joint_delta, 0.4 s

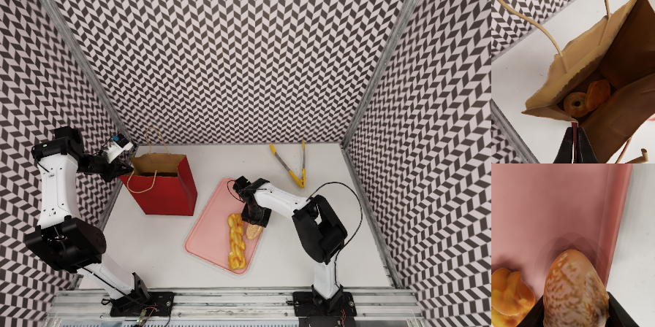R joints 40 109 78 -58 2 59, 274 -86 36, 1 -2 -100, -34 -94 2, 52. L joints 24 100 110 -82 36 62, 370 361 270, 46 -43 -78, -68 -73 -1, 2. Camera -104 -58 878, 63 1 -78, 0 -100 -2

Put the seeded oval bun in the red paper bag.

R512445570388526513496 L500500500500500500498
